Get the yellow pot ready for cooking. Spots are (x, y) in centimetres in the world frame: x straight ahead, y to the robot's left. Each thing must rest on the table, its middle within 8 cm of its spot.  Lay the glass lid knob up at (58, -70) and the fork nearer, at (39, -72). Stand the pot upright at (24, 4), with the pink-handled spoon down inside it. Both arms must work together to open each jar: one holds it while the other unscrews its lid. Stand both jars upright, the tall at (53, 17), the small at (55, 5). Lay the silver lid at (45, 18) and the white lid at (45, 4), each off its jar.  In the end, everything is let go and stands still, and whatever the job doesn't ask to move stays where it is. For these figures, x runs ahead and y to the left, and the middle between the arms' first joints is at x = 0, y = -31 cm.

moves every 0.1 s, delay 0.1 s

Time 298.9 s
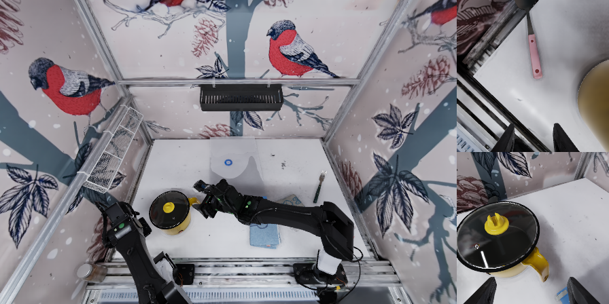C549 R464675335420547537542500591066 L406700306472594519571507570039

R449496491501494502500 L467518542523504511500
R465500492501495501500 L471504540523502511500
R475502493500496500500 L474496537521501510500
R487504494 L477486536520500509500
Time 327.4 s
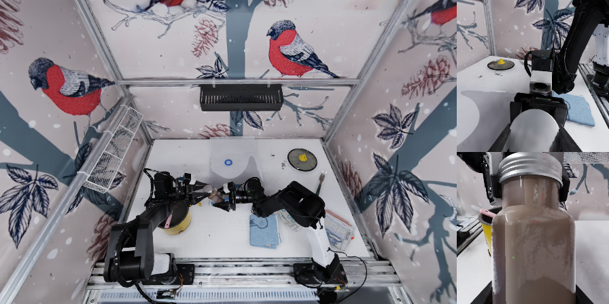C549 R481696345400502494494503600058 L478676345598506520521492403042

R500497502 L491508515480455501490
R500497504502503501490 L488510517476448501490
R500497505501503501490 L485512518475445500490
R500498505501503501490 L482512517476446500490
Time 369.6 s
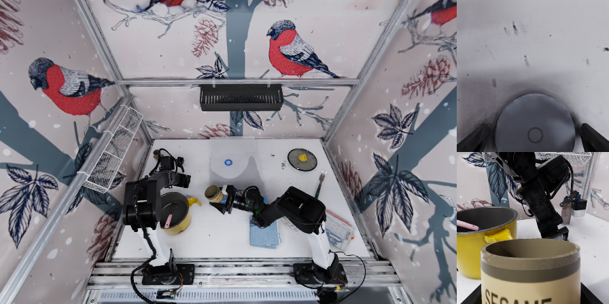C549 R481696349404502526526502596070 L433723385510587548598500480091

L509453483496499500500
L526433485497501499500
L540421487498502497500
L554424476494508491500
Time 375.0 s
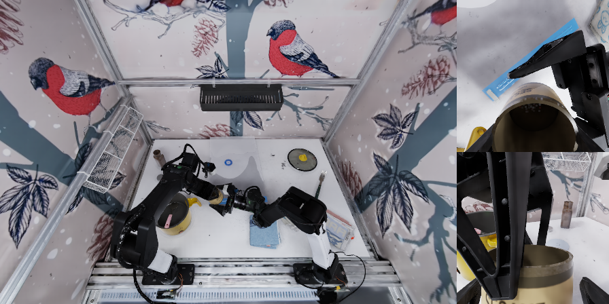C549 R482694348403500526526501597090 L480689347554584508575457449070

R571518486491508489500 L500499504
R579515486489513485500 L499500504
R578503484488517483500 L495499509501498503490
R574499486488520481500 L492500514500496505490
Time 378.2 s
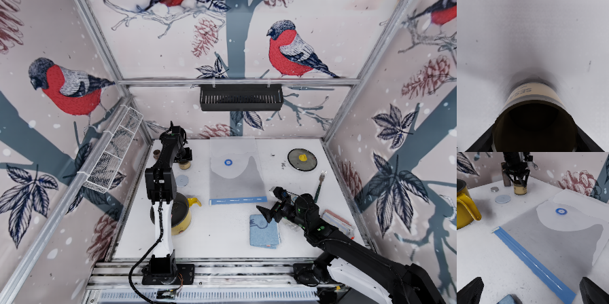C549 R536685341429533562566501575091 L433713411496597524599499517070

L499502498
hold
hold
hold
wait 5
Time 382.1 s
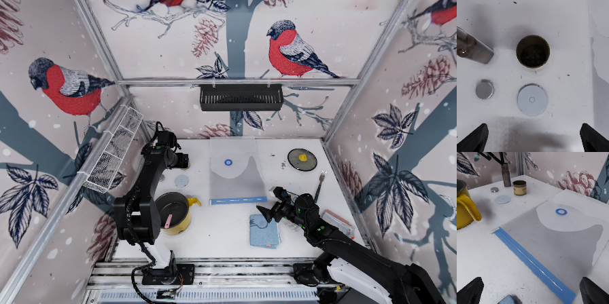C549 R536684341429533562566501575091 L435683385497588547600501505091

L505497501
L503498500
hold
hold
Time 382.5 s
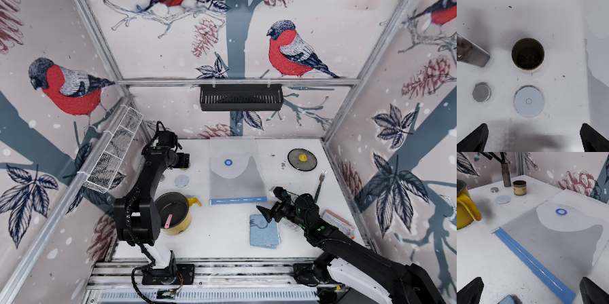C549 R536684341429533562566501575091 L436682385498587548600500503091

hold
hold
hold
hold
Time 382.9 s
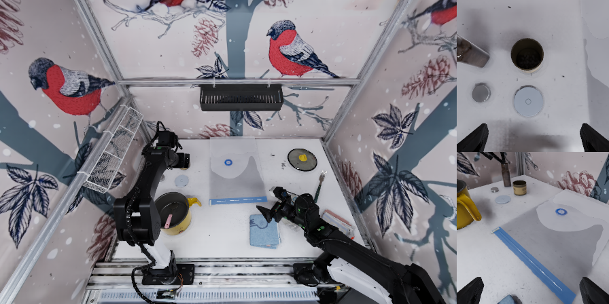C549 R536684341429533562566501575091 L436682385499587548600500503091

hold
hold
hold
hold
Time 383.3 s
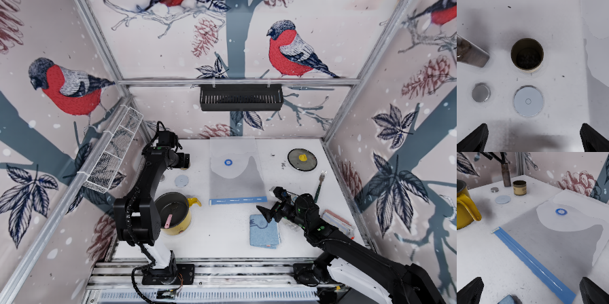C549 R536684341429533562566501575091 L436682385499587548600500503091

hold
hold
hold
hold
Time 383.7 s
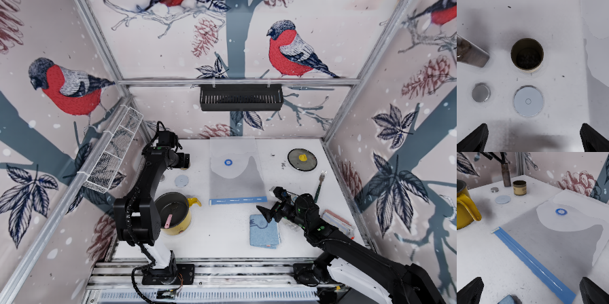C549 R536684341429533562566501575091 L436682385499587548600500503091

done
